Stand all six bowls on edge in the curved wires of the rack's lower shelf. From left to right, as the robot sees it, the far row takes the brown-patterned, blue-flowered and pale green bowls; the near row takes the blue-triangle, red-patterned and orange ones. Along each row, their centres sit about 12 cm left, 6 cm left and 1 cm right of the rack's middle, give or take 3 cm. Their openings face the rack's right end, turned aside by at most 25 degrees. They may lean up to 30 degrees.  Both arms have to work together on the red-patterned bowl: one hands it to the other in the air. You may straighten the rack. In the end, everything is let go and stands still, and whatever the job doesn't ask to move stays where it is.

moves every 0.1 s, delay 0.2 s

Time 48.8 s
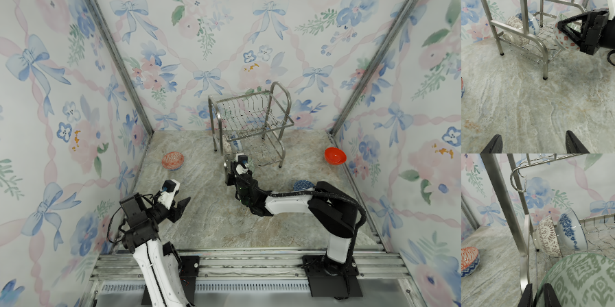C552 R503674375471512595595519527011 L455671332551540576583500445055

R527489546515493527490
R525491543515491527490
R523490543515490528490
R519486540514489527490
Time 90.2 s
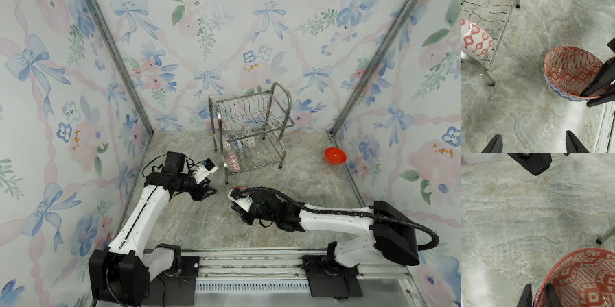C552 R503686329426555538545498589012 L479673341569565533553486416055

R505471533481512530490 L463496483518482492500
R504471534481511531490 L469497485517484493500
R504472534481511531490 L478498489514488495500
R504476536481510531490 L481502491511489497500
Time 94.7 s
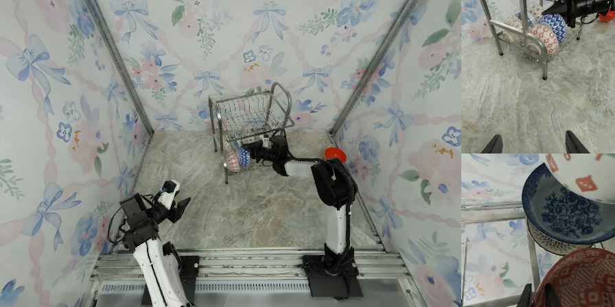C552 R514683403416519551516598490012 L455672332551540576583500444055

R506522497496499495490
R509521498496499494490
R513520500497500493490
R512514501497500494490
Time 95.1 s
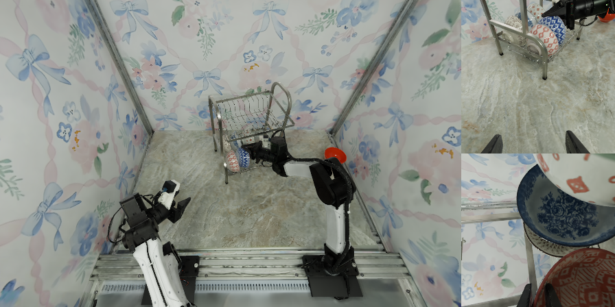C552 R514684403416519551517598491012 L455672332551540576583500444055

R509508500497500496490
R505506498497500497490
R502504497497499497490
R502503497497499498490
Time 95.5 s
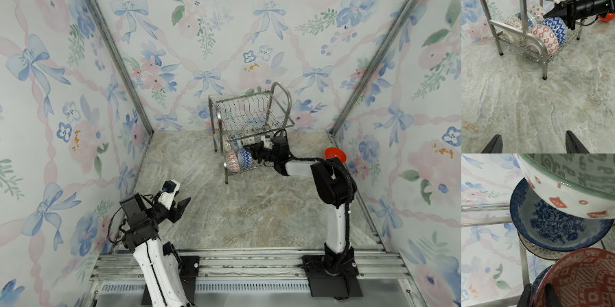C552 R516686404417522551520598490012 L455672332551540576583500444055

R502502497498499498490
R502502497
R502502497
R502501498
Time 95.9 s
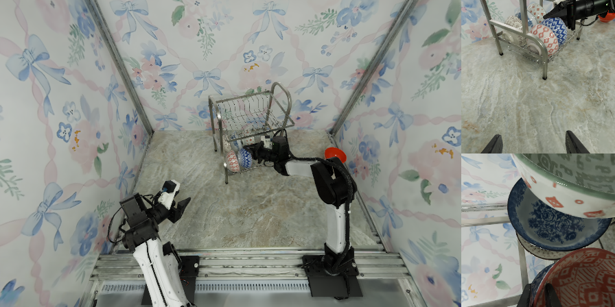C552 R516687404417523551520597490012 L455672332551540576583500444055

R502500498
R501500498
R501500498
R501500498
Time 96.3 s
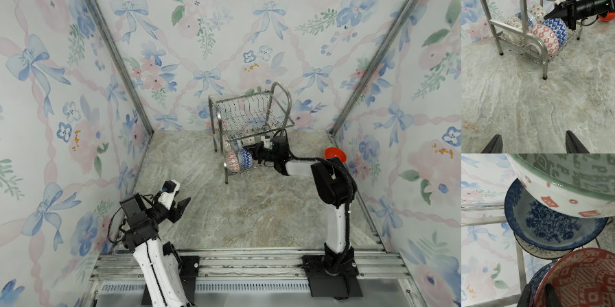C552 R517687404417524550521597489012 L455672332551540576583500444055

R501503498496500497540
R501507498494500494540
R501505499494500491534
R502503501496501490506
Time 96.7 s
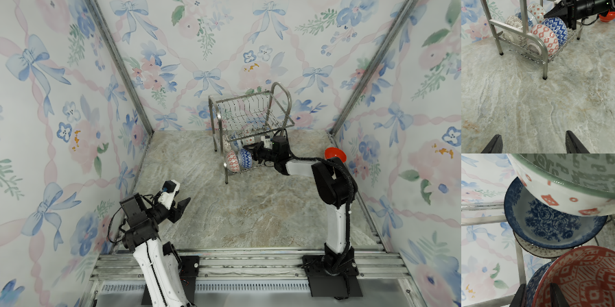C552 R517687404417525550523597488036 L455672332551540576583500444055

R507501495502502489500
R512501490508504489500
R520503480511504486500
R526509473512505483500
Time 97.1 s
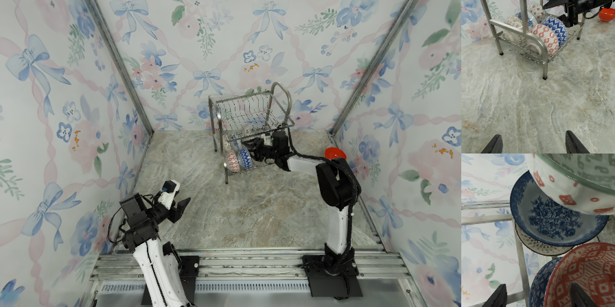C552 R517683404418531549529595489055 L455672332551540576583500444055

R533512474513504480500
R538515476513504478500
R551519479513503474500
R565525482512503470500
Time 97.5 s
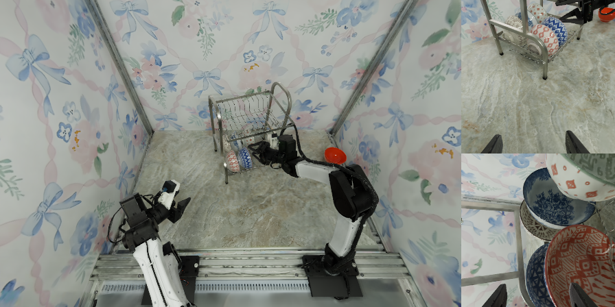C552 R525680395423534554541591501055 L455672332551540576583500444055

R578528486512503466500
R582530488512503464500
R581533492511502464500
R577536495509501464500
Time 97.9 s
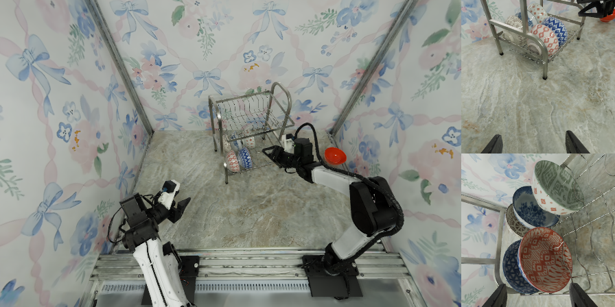C552 R544679390435541563562577514055 L455672332551540576583500444055

R577539502508501463500
R579540506507501462500
R581540510507501462500
R582540513506501462500
